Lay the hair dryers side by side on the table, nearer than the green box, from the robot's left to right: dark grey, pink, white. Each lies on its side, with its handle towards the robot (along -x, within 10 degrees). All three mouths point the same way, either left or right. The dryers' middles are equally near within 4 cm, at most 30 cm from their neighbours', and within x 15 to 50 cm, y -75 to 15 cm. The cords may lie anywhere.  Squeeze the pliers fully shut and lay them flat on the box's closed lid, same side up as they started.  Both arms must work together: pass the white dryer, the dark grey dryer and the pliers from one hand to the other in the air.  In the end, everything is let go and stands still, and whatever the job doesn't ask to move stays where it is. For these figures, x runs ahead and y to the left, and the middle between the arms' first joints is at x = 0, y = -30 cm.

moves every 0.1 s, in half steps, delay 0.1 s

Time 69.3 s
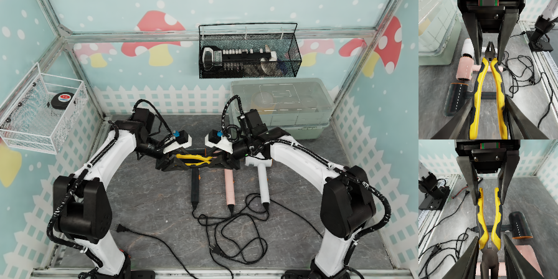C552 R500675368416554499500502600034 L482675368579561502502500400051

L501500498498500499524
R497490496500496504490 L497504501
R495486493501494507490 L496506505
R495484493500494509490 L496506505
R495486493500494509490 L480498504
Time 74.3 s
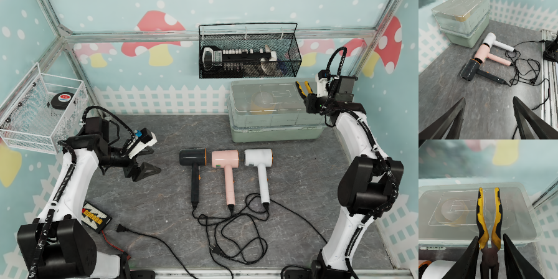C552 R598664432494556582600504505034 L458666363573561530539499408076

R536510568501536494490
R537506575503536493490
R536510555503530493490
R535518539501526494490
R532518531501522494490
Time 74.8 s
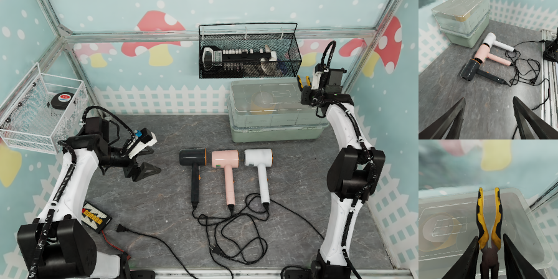C552 R599668444503557582600504494034 L458666363573561530539499408076

R529514532503520493490
R526512530504518491490
R523510526504516491490
R522502524506516492490
R522502524506514492490
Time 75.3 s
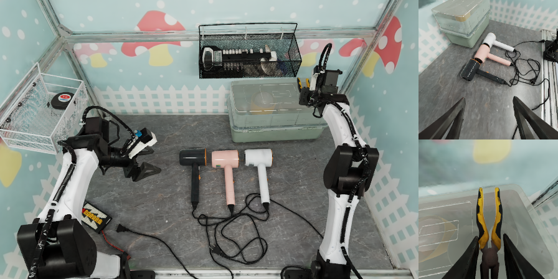C552 R600672447506558581599504490034 L458666363573561530539499408076

R522506524506514492490
R521510526506514492490
R522512524505514494490
R521512521503514493523
R522512519503514493523
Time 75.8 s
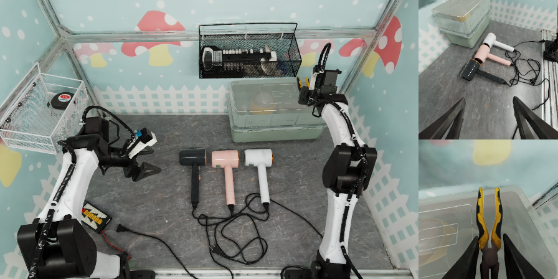C552 R601672449506557582599504490035 L457666363573561530539499408076

R521512517503514493521
R522524510499514493500
R522532506495514493500
R521536503492514494500
R519536502492512494500
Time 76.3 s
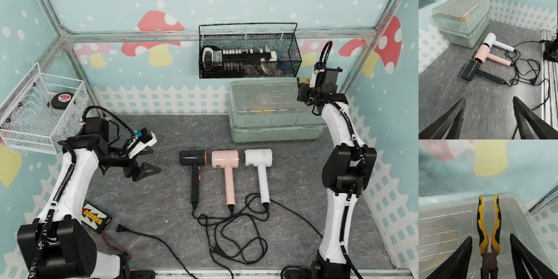C552 R601669451508553584599503489056 L457666363573561530539499408076

R515530501494510495500
R510516498495506497500
R505504498
hold
hold
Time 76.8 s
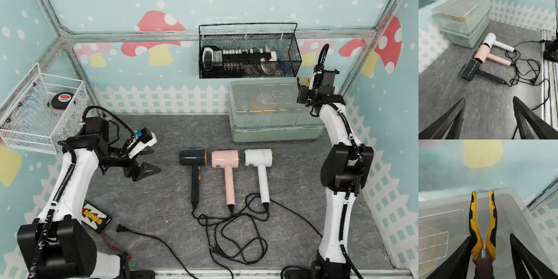C552 R603673451513555582599501484056 L457666363573561530539499408076

hold
hold
R499486488
R496470480
R489446448
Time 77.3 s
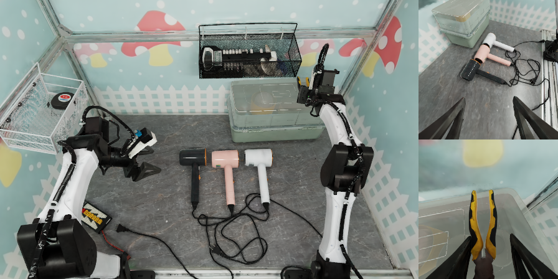C552 R603673451513556582599501484056 L458666363573561530539499408076

R482422416
R478414398
R477412409507500499500
R481428429510500498500
R484452446507500499500
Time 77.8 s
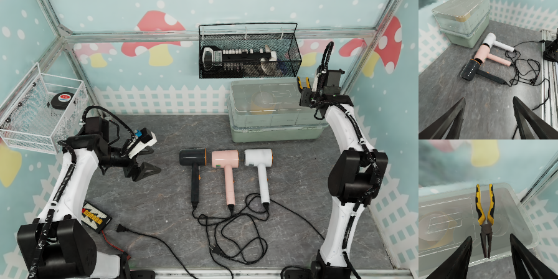C552 R600665437513558580599500484056 L458666363573561530539499408076

R489466459507500499500
R491466469507500499500
R492460470509500500500
R492452474511498501500
R491454472511498501500
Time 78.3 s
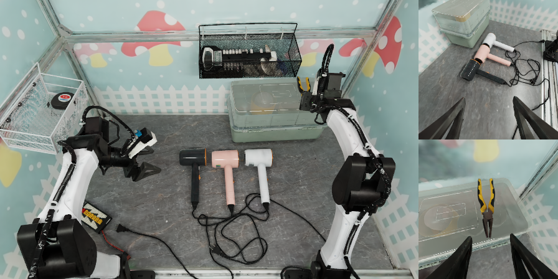C552 R599665431513560579599500483056 L458666363573561530539499408076

R491454473512498499500
R491458473511498501500
R490458475511498501500
R493460481511498501500
R494462484511498501500
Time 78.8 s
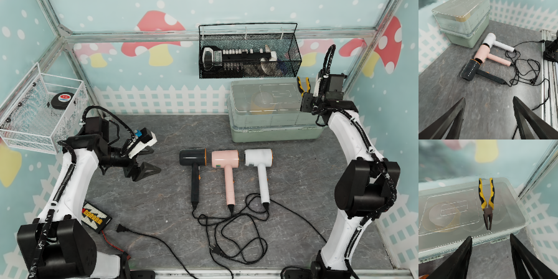C552 R598663428513559579599500483056 L458666363573561530539499408076

R494464488511498501500
R494466488509498500500
R494466490509498500500
R494466488509498500500
R495468491509498500500
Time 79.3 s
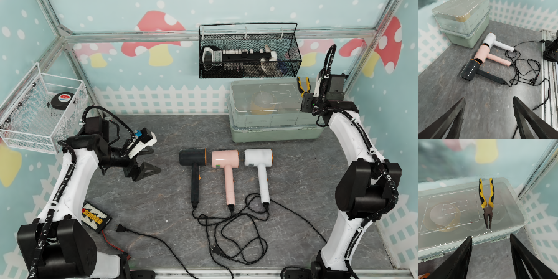C552 R598662427513559580599500484056 L458666363573561530539499408076

R495476496507500499500
R497490501
R497506501
R502510501
R502510501
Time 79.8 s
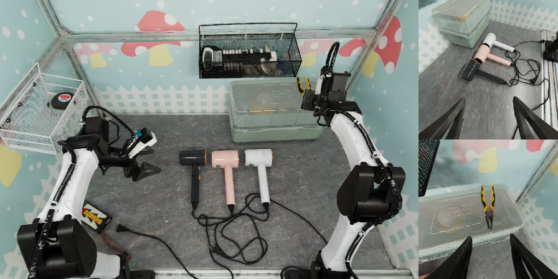C552 R597657426513555583599501484056 L458666363573561530539499408076

R502504501
R504504502
R502504501
R502504501
R502504501
R502504501
R502504501
R502504501
R502504501
R501504503
R502504501
R502504501
R499504502
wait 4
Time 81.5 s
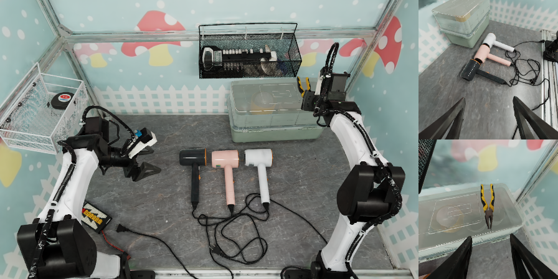C552 R597658426513555582599500484056 L458666363573561530539499408076

hold
hold
hold
hold
hold
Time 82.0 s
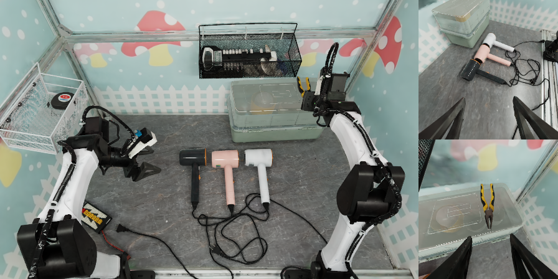C552 R597658426513556582599500484056 L458666363573561530539499408076

hold
hold
hold
hold
hold
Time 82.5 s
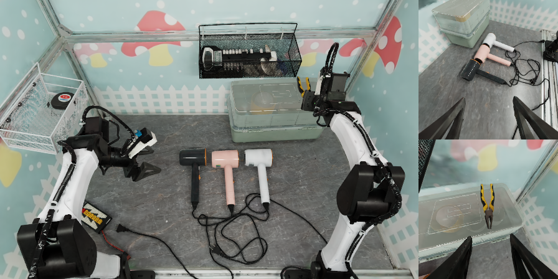C552 R597658426513556582599500484056 L458666363573561530539499408076

done
